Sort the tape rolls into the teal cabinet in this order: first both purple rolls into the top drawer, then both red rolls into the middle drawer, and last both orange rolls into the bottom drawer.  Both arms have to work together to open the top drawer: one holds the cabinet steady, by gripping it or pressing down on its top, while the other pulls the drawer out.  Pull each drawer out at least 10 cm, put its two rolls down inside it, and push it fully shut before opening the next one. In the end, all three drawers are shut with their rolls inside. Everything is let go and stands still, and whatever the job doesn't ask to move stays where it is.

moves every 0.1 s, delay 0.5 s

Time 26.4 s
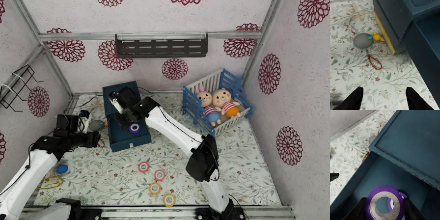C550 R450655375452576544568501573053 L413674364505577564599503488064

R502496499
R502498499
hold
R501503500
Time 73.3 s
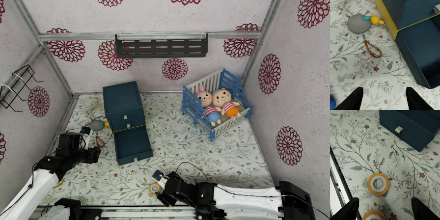C550 R495699314443572541553494585078 L412689354505577564599503488064

R498499489494494499500
R496498490494495500500
R496498491494496500500
R496498492495496500500
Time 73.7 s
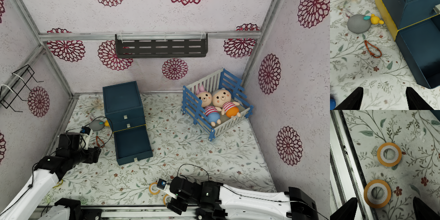C550 R502705306451584524537495593081 L412689354505577564599503488064

R497498494496497500500
R499500496497498500500
hold
hold
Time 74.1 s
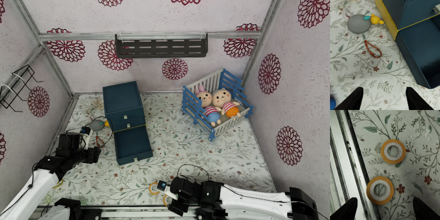C550 R503705305451585521534496594081 L412689354505577564599503488064

hold
hold
hold
R497509503
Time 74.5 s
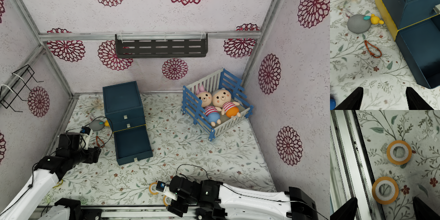C550 R502705303451586516531500595081 L412689354505577564599503488064

R494517504
R494524504
R496530502
R497524502
R495516502502500503500
R495512502502500504500
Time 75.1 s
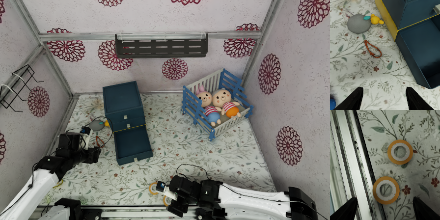C550 R501705303451586515531501595081 L412689354505577564599503488064

R497513502501500503500
R500511501
R500508500
R500505500
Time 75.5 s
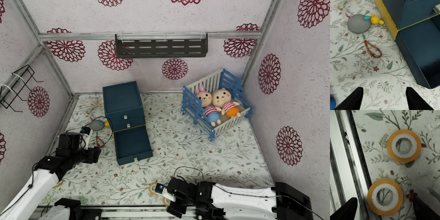C550 R501713304454587515531501595081 L412689354505577564599503488064

R501505500
R503506499
R504507499
R503506499500500499462
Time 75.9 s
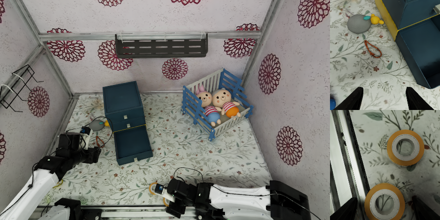C550 R500715304452586515531501595081 L412689354505577564599503488064

R502505499500500499462
R503504500500501498479
R505505501501501498492
R505495501501501497492
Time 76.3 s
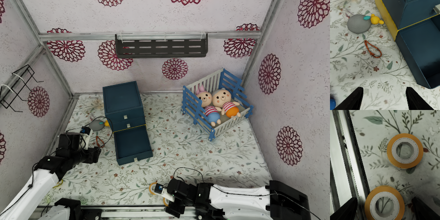C550 R500715304450585516531501595081 L412689354505577564599503488064

R505485501501501497492
R502469506501501497490
R495452511
R478450529
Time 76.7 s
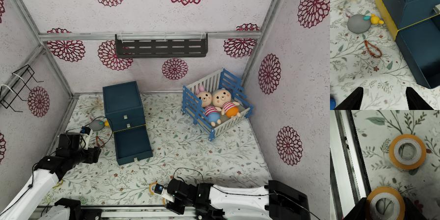C550 R499716304449585514530502595053 L412689354505577564599503488064

R470459542500500500490
R461469554
R454473557498496498490
R447466560499495502490
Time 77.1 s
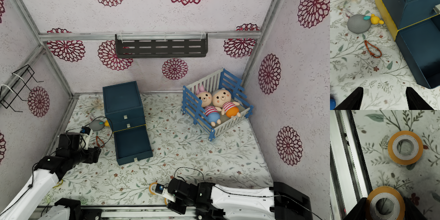C550 R500712305452586515531501595053 L412689354505577564599503488064

R442461563501494504490
R444466564500495504490 L508501496500504500500
R447473563499495502490 L516502492500507500500
R450483562498496501490 L534507482499514501500
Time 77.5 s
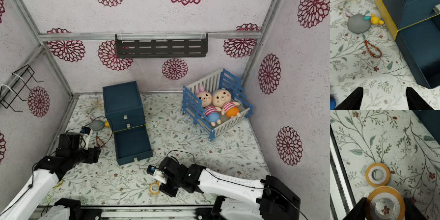C550 R492702320456588518537499593053 L412689354505577564599503488064

R451490560498496500490 L546513474497519502500
R458498551498497500490 L558522465495524503506
R464503543497497500490 L560526462494525504506
R476504528497497500490 L562528462495526505508
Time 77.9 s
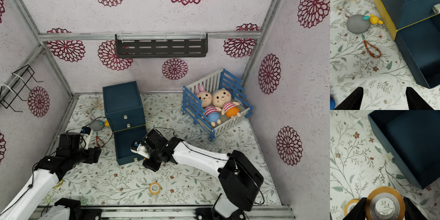C550 R474693343455587519536499593053 L413689354506577564599503486064

R482502519497497500490 L563526466496526504500
R490498507498498501490 L564524469498525503506
R493495501498498501490 L566522470499525502500
R496494498498498502490 L568519471499526501505
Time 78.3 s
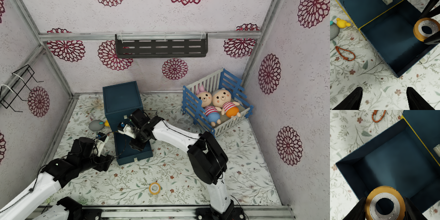C550 R458692365455587519535498594053 L433691346523577559591503460067

R495493499498498502490 L571512473500526499500
R494493500499498503490 L567506479500524497500
R494493500499498503490 L561503480500522496500
R495495500 L545501485500517496500
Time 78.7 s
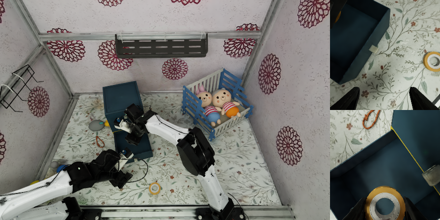C550 R453694372456588517535499594053 L456701332536583542571504430075

R497497500 L533501488500513497500
L519499493500509497500
L511499496500505498500
L506498498500503499500
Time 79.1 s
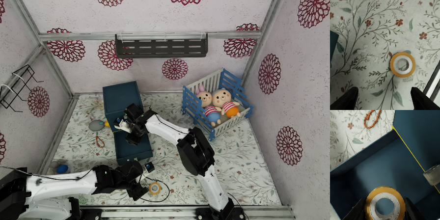C550 R453694372456588516534499594053 L477709322542586529550505413079

L504499499
L504499499
L503500499
L503500499
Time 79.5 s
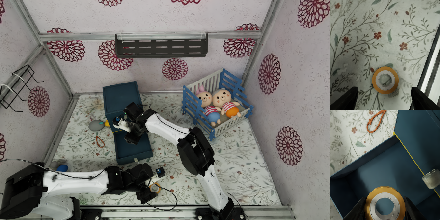C550 R452693372454588515533501594053 L486710318546585523539504408079

hold
hold
hold
hold
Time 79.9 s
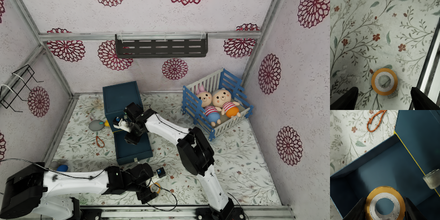C550 R452693372454588515533501594053 L487709318547585523538504408079

hold
R498508501501501500490
R496515501502502501490
R493528502503502502490
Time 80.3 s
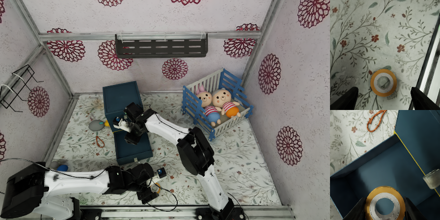C550 R452693372454588515533501594053 L488709318547585522537503407079

R492540502502502501490
R490543505502502501490
R486541506502502501490
R487532505502502501490 L500509501
R489524502502502501490 L501518502
R491518500502502501490 L500525501
R493516499 L497530500
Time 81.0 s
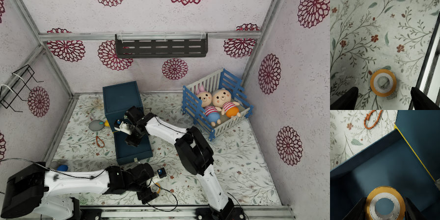C550 R451700372453587516533500594053 L488709318547585522537503407079

R495514498 L496525500
R497512496 L497519500
R499510495 L498515500
R499508495 L496515500
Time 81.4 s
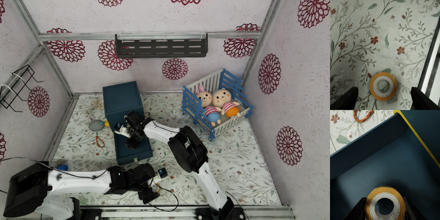C550 R449709375453587517533500594053 L489711319548585522537503407079

R500508494500502498514 L495513499
R500509494500502498512 L494510499
R502499494500501498509 L493507499
R504486496 L492508498
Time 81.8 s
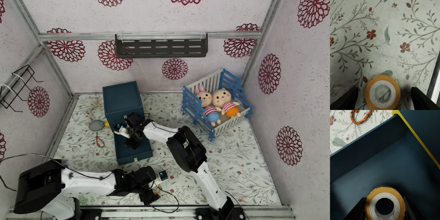C550 R447711375452586518533499594053 L489718319548585522537503407079

R508465497 L491508498
R512446496 L491508498
R514426496 L491508498499500502464
R513411499503501504500 L491508498499500502464
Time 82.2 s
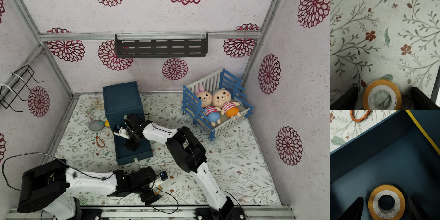C550 R447713374453586518534499594064 L490719319549584523537503407079

R518416499504502505500 L491508499499500503481
R526429497503503504500 L491507498499500504491
R546454496504511506494 L491499498499500504491
R560472497506518510494 L491491498499500504491
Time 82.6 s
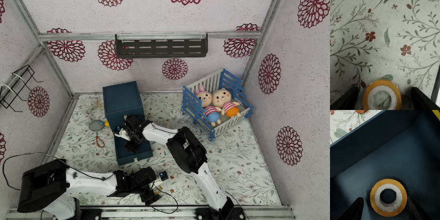C550 R449710372456588516534500594064 L490719319550584523537503407071

R575486498510526514490 L489472501499500504490
R574483508516530520493 L491454505
R571481515522533525490 L491440522501501497490
R568480520525535527494 L488437538502501493490
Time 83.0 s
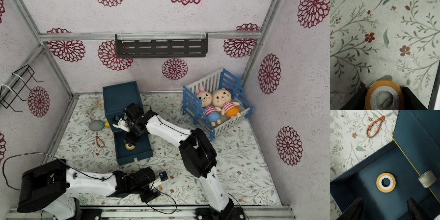C550 R452688371452585521536498593063 L491719319551583523537503407053

R558480522524532525492 L476452553502502493490
R550478523523529523495 L472464558502505494490
R534474522521522520500 L472474562503508492490
R525474519518517516500 L475478564504510490490
